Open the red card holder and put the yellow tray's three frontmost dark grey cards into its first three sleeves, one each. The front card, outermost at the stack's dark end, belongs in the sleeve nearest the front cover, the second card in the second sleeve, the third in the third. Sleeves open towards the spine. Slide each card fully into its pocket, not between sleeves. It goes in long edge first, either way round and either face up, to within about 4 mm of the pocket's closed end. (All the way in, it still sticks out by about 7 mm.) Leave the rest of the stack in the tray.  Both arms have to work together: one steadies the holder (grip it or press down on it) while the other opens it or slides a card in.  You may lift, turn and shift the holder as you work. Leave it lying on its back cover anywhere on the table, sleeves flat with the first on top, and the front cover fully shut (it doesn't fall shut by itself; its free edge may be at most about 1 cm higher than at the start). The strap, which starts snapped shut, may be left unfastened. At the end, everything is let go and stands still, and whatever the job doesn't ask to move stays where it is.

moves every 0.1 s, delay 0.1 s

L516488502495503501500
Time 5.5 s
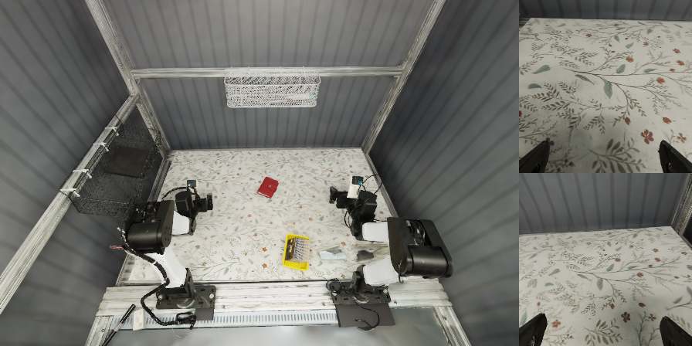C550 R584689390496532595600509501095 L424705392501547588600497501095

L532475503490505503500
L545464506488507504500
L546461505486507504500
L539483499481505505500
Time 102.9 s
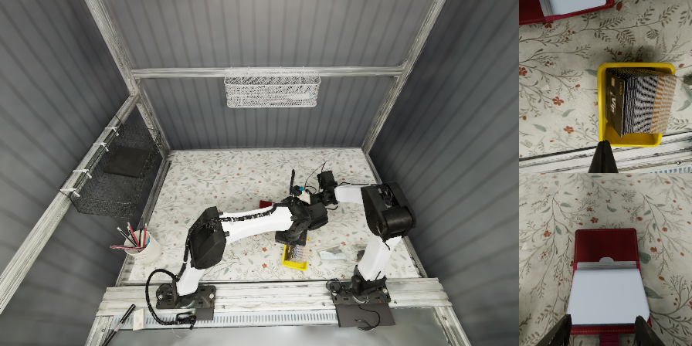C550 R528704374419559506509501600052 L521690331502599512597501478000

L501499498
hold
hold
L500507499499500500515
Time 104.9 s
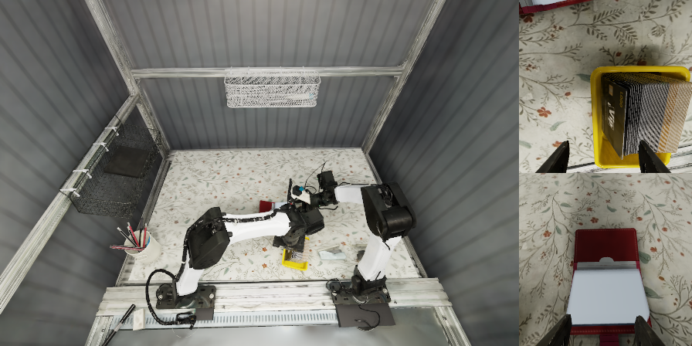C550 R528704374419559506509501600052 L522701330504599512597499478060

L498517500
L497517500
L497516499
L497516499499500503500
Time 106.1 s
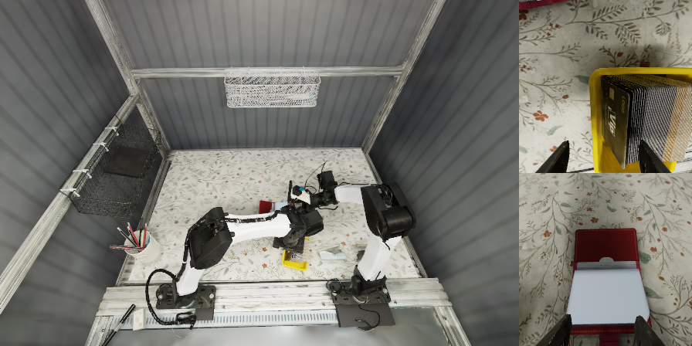C550 R528704374419559506509501600052 L522703330503599512597499478060

L498508500
L498508500
L498508500
L498508500
L498507500
L498505500
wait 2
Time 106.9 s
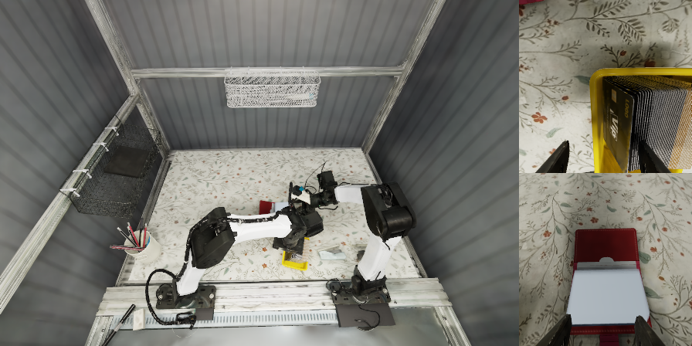C550 R528704374419559506509501600052 L521705330502599512597501478060

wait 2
L500499500500500500495
L500499500500500500495
L500499500500500500490
L500499500500500500493
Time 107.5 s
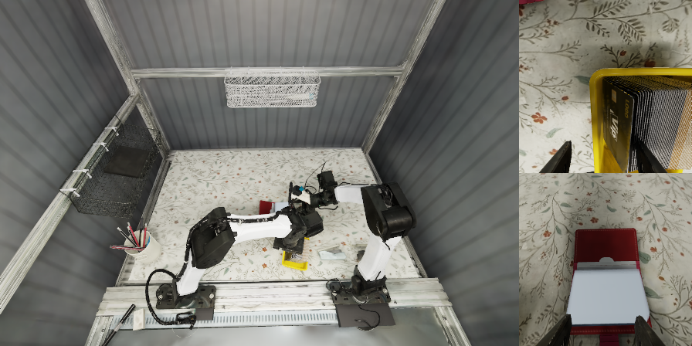C550 R528704374419559506509501600052 L521705330502599512597501477053

hold
hold
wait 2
L500499500500500500495
L500500500500500500495
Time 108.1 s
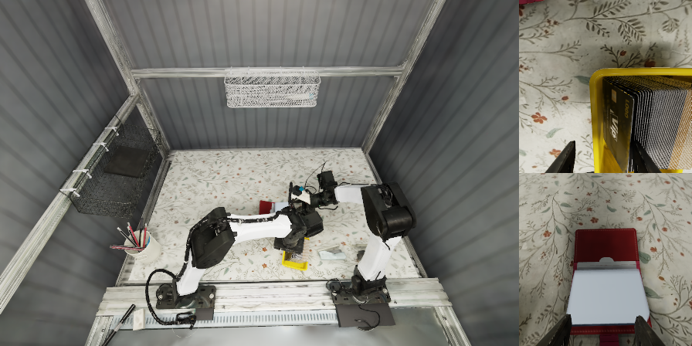C550 R528704374419559506509501600052 L521705330502599512597501477046

L500500500500500500490
L500499500500500500493
L500500500
hold
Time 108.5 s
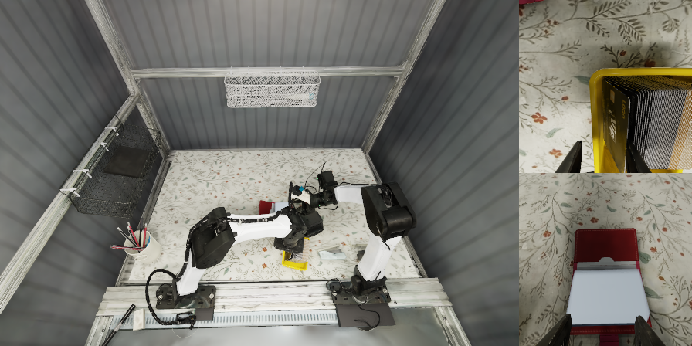C550 R528704374419559506509501600052 L521705330502599512597501477038

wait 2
L500499500500500500495
L500499500500500500495
L500500500500500500490
L500500500500500500493
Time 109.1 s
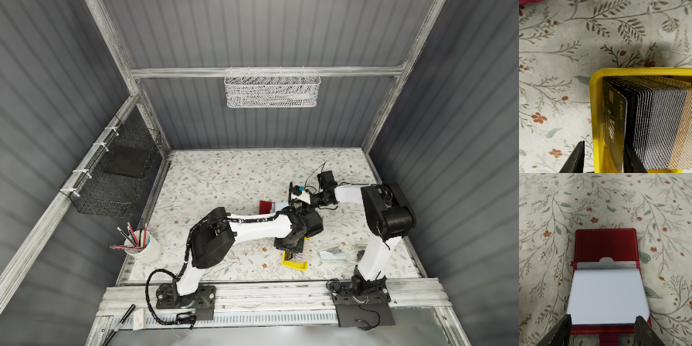C550 R528704374419559506509501600052 L521705330502599512597501477030

hold
hold
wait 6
L500500500500500500495
L500499500500500500495
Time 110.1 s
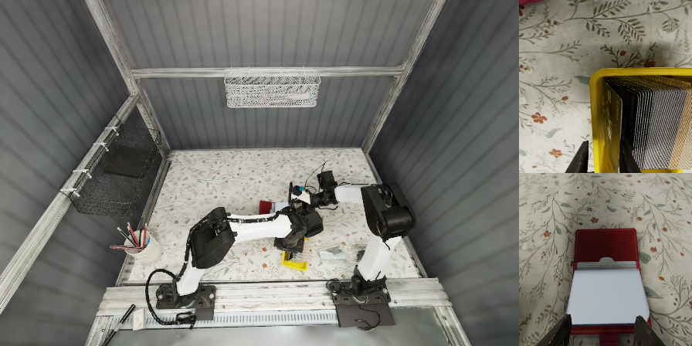C550 R528704374419559506509501600052 L521705330502599512597501477024

L500499500500500500492
L500499500500500500494
L500500500
hold
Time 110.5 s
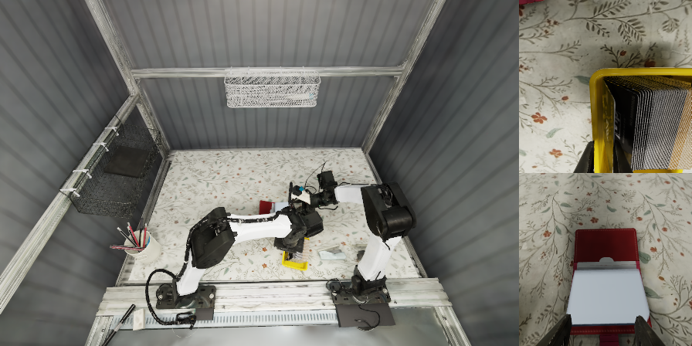C550 R528704374419559506509501600052 L521705330502599512597501477016

L500499500
hold
L500500500500500500495
L500500500500500500495
L500499500500500500494
L500499500
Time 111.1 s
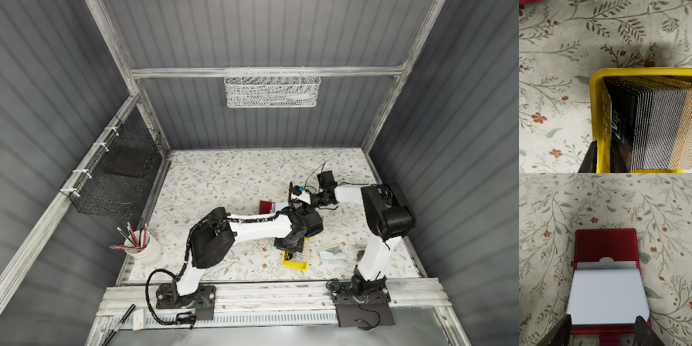C550 R528704374419559506509501600052 L521705330502599512597501477008

L500499500
hold
hold
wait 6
L500499501501500500495
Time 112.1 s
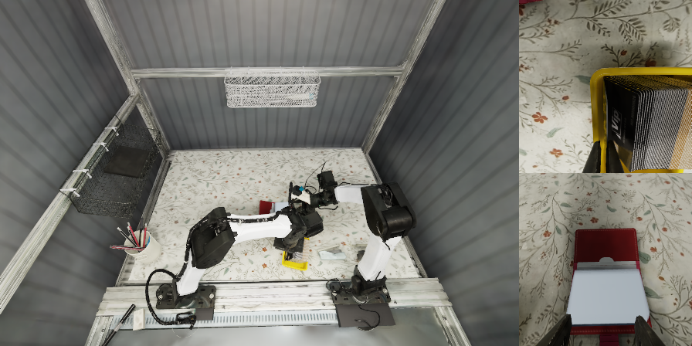C550 R528704374419559506509501600052 L521705330502599512597501477007

L500500501501500500495
L500500501
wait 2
L501486501
L501472501
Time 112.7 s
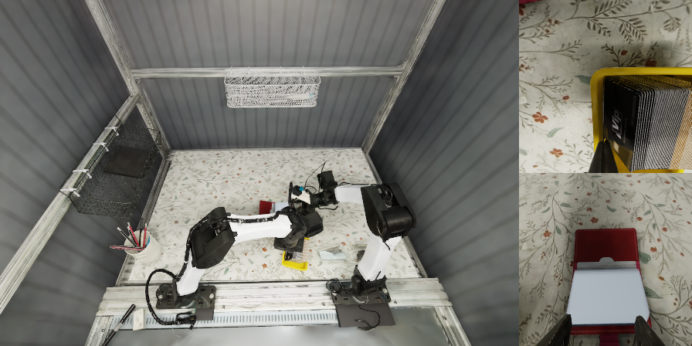C550 R528704374419559506509501600052 L521704330501599512597501477000

L500459501
L499453500
L495466498
L493478497
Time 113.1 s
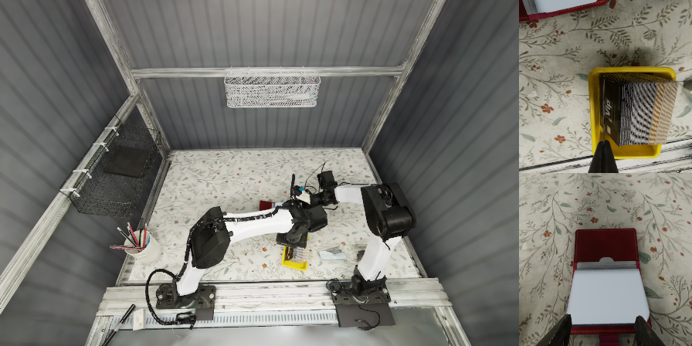C550 R528704374419559506509501600052 L523694331503599512597500477000

L491489497
L494491498
L497490499
L498490500
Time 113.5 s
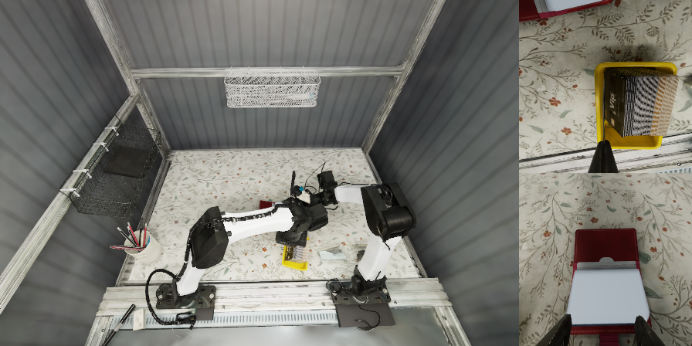C550 R528704374419559506509501600052 L522693330500599511597503477000

L499490500
L499490500
L499490500
L499490500
L499490500
L499490500
L499491500
L500493500
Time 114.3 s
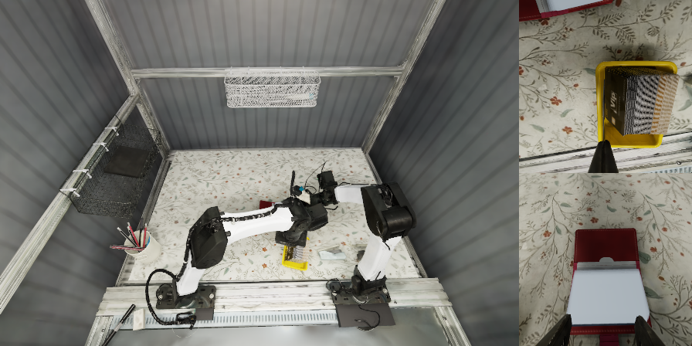C550 R528704374419559506509501600052 L521692330501599511597502477000

L500496500
hold
hold
hold
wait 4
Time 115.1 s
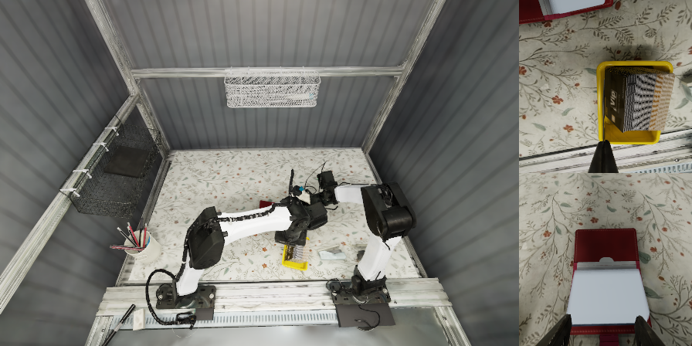C550 R528704374419559506509501600052 L521691330501599512597502477000

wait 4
R498506501500499502500
R495513502500498505500
R492518503500498507500
R491522501499497509500
R492520498499498508500
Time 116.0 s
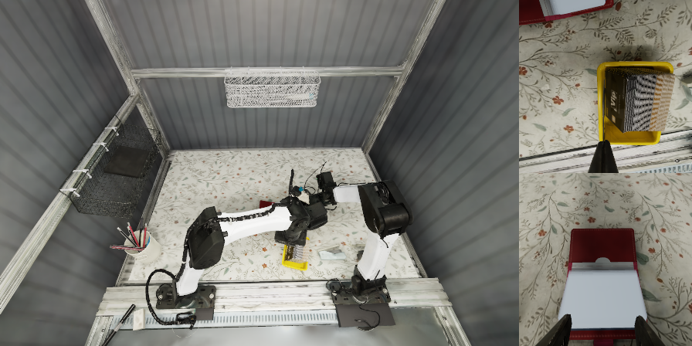C550 R527708376417556506508500600052 L521691330501599512597502477000

R494516498499498506500
R496512497499499504500
R497512497498499504500
R498513496497499503500
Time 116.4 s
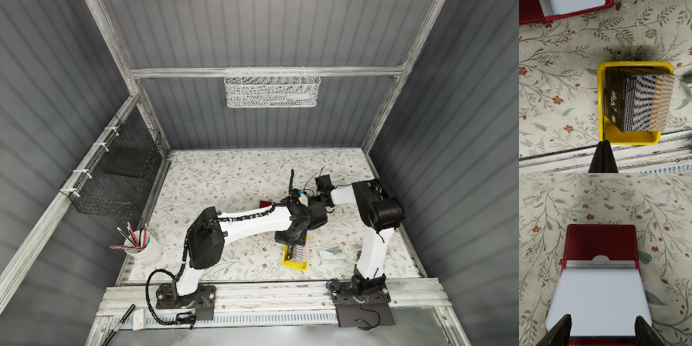C550 R526711377416553507507498600052 L521691330501599512597502477000

R499514494496499503500
R500514494496499502500
R500513494496499502500
R500514493496499502500
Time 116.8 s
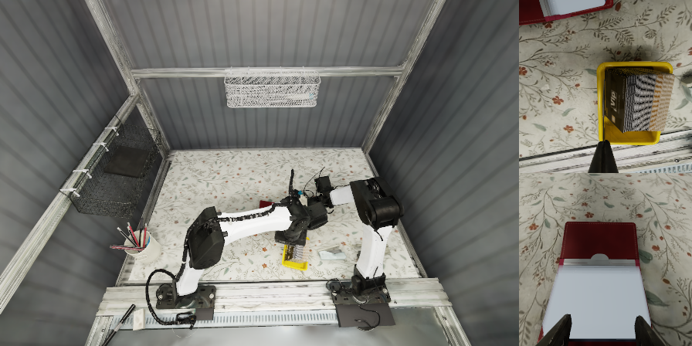C550 R525713377415552506506498600052 L521691330501599512597502477000

R501516493496499501500
R501516492496500500500
R502516492496500499500
R502516492496500499500
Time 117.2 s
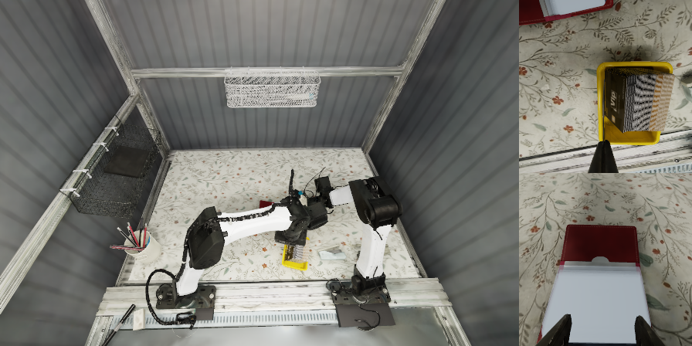C550 R525713377414550506506497600052 L521691330501599512597502477000

R503516492495500499500
R503516492495500498500
R503516492495500498500
R503517492495500498500
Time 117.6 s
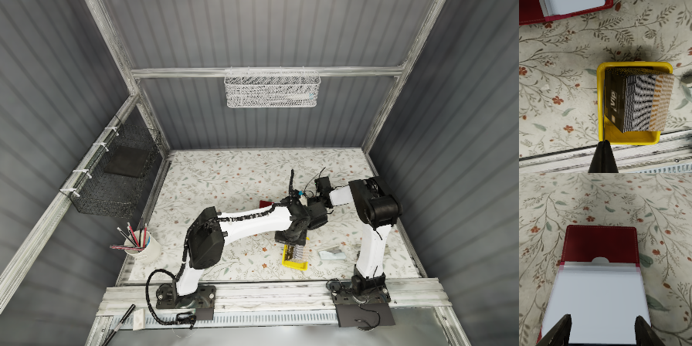C550 R525713377414550506505497600052 L521691330501599512597502477000

R503516492495501498500
R503516492495501498500
R503516492495500498500
R503517492495500498500
R503517492495501498500
R503516492495501498500
R503517492495501498500
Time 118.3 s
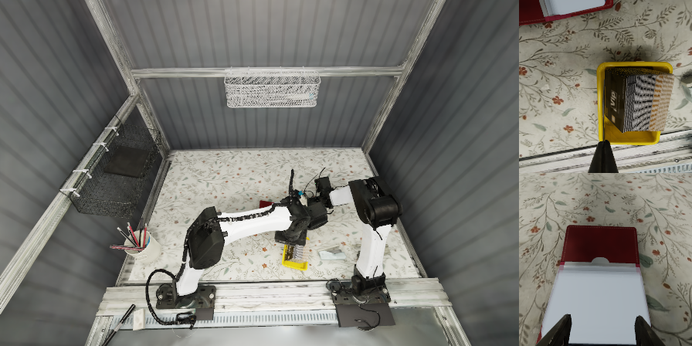C550 R525713377413550506505497600052 L521691330501599512597502477000

R503517492495500498500
R503517492495500498500
R503517492494501498500
R503517492494501498500
R503517492494501498500
R503517492494501498500
R503517492494501498500
R503517492495501498500
R503517492495501498500
R503517492494501498500
R503517492494501497500
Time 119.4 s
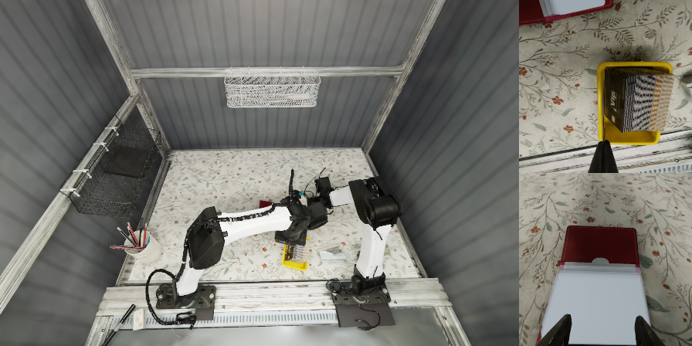C550 R525713377413549506505496600052 L521691330501599512597502477000

R503517492494501497500
R503517492494501497500 L495501510498499492500
R503517493494501497500 L491503519497498485500
R503517493494501497500 L487503526496498479500
R504516493494501497500 L491501529496499474500
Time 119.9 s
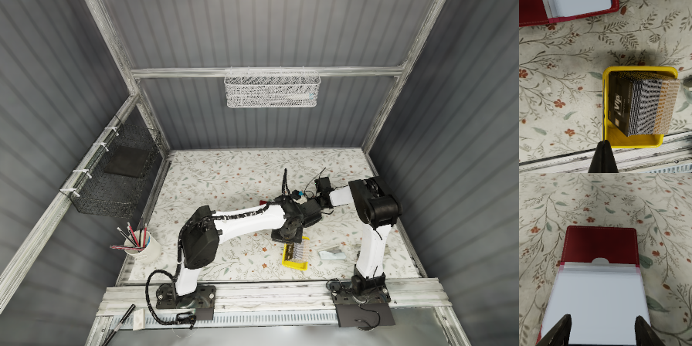C550 R525713377413549506505497600052 L515692336511599510598491483000

R504516493494501497500 L499502529496501471500
R504516493494501497500 L502503527496503471500
R503516492494501497500 L503504529497503470500
R503516493494501497500 L503503530497504470500
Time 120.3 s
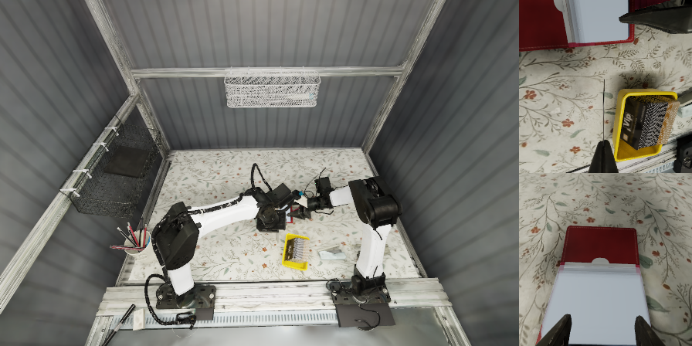C550 R525713377413549506505497600052 L509694346533594508594468490000

R503516493494501497500 L502502530498504469500
R503516493494501497500 L503501531499504468500
R503516493494501497500 L503501529499504467500
R503516493494501497500 L503500528500505467500
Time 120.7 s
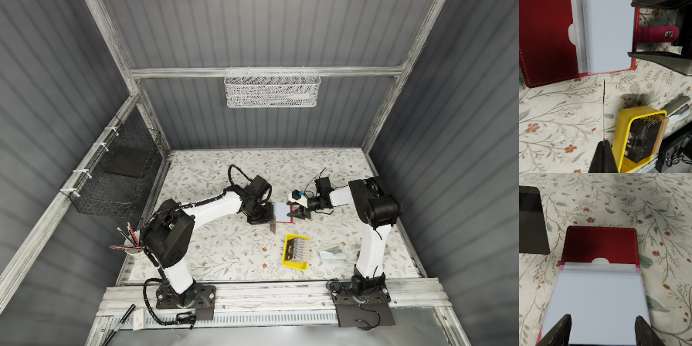C550 R525713377413548506505497600052 L503697357555583507583445496000

R504516493495501496500 L504500528501505466500
R504516494496501496500 L503503527501505467500
R504515494496501496500 L501510526500505469500
R504515494496501496500 L500511524500506472500
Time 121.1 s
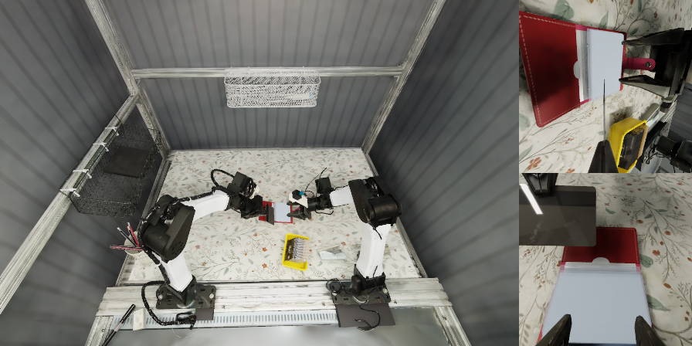C550 R525713377412548506505498600052 L500700366573568508569427500000

R504515494496501496500 L501507520501506474500
R504515494496501496500 L503503515502506477500
R504515494496501496500 L503502510502506479500
R504515494496501496500 L503502506501505482500
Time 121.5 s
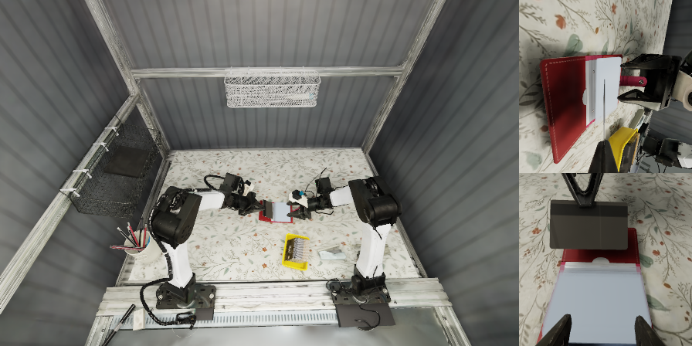C550 R525713377412548506505498600052 L498703373584554509554416501000

R504515494496501496500 L502503504500505484500
R504515494496501496500 L501503501500505486500
R504515495496501496500 L502504500500505489500
R504515494496501496500 L502506498500504492500
